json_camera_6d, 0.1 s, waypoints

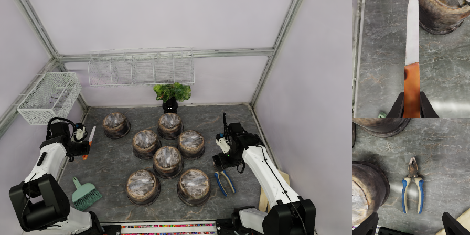R 222 207 808, -8 50 86, 95 -23 22, 87. L -450 156 893, 1 21 98, 100 -6 0, 21. Camera 893, -2 -65 -76
{"right": {"position": [0.222, 0.207, 0.808], "rotation": [-0.315, -0.833, 0.454, 0.946, -0.235, 0.225], "gripper": 0.087}, "left": {"position": [-0.450, 0.156, 0.893], "rotation": [-0.059, -0.976, 0.211, 0.998, -0.060, 0.000], "gripper": 0.021}}

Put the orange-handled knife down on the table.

{"right": {"position": [0.221, 0.207, 0.808], "rotation": [-0.312, -0.835, 0.454, 0.948, -0.240, 0.210], "gripper": 0.087}, "left": {"position": [-0.486, 0.168, 0.897], "rotation": [-0.111, -0.978, 0.176, 0.993, -0.104, 0.046], "gripper": 0.000}}
